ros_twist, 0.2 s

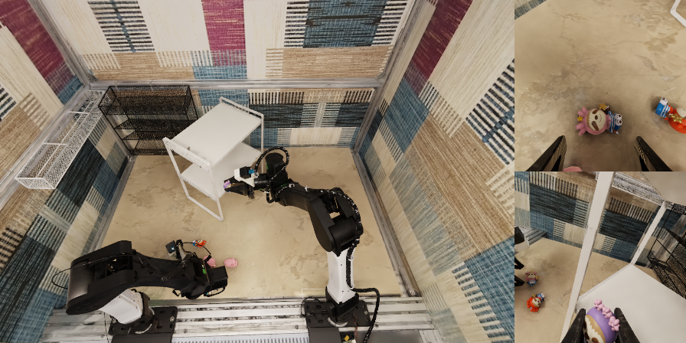R 377 37 211, -4 100 -8, 96 6 28, 27. L 170 214 43, 62 48 -62, 58 -81 -4, 62. Camera -117 -60 898, 63 -1 -78, -3 -100 -1

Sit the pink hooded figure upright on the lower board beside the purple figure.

right_twist: {linear: {x: -0.002, y: 0.000, z: 0.001}, angular: {x: 0.00, y: 0.00, z: 0.00}}
right_gripper: {position: 0.020}
left_twist: {linear: {x: -0.001, y: 0.002, z: 0.000}, angular: {x: 0.00, y: -0.01, z: 0.02}}
left_gripper: {position: 0.064}
